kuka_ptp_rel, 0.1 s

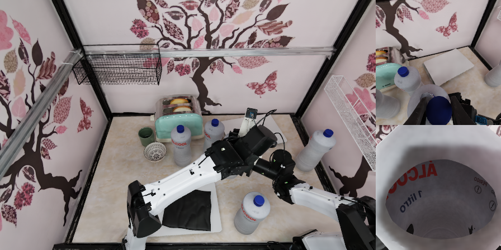R joints 19 77 28 40 -34 -3, 325 -90 212, 58 80 -13, 81 -59 -4, 77. L joints -64 108 118 -46 -41 -26, 310 -99 367, 86 -26 -43, -29 -96 0, 30. Camera -128 87 918, 66 1 -75, -1 -100 -2

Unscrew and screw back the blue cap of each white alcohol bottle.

R: PTP_REL {A1 -0.08, A2 0.10, A3 0.01, A4 0.14, A5 -0.25, A6 0.12}
R: GRIP(36.3)
L: PTP_REL {A1 -0.36, A2 -0.70, A3 -0.89, A4 0.24, A5 -0.17, A6 -0.19}
L: GRIP(0.0)
